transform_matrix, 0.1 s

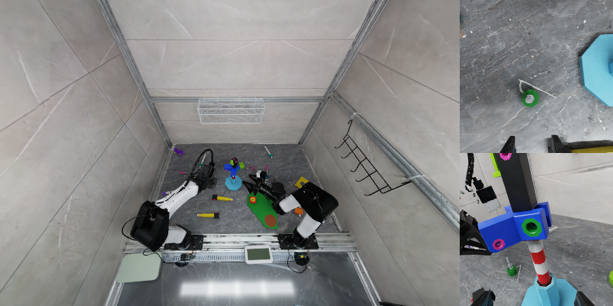R 303 -49 160, 60 80 0, 78 -59 -21, 68. L 315 180 115, 52 -10 -85, -23 -97 -3, 28. Camera -122 65 910, 65 -1 -76, -1 -100 0
right matrix: 0.170 0.781 0.600 0.303 -0.126 -0.587 0.800 -0.049 0.977 -0.212 -0.001 0.160; gripper: 0.068
left matrix: 0.824 -0.232 0.518 0.315 -0.212 -0.972 -0.099 0.180 0.526 -0.028 -0.850 0.115; gripper: 0.028

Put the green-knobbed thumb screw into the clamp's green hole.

right gripper: 0.069
left matrix: 0.832 -0.250 0.495 0.325 -0.217 -0.968 -0.123 0.180 0.510 -0.005 -0.860 0.112; gripper: 0.027
